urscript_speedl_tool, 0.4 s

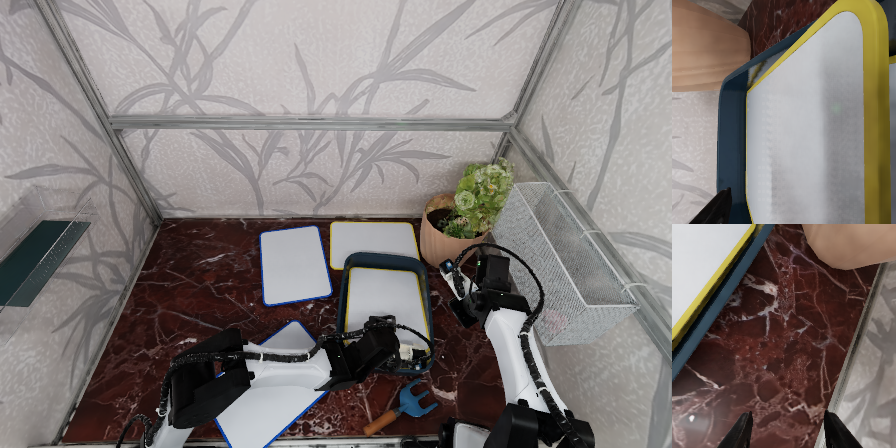R 341 737 429, 14 85 51, 83 -38 40, 44. L 150 788 379, 52 51 68, -4 82 -58, 62. Camera 888, 2 73 69, 100 -2 0

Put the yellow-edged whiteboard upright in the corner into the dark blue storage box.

speedl(in_tool([0.000, 0.000, 0.000, 0.00, 0.00, 0.00]), a=5) # right
rq_move(132) # right
speedl(in_tool([0.003, 0.029, -0.008, -0.61, 0.00, -0.29]), a=5) # left
rq_move(62) # left
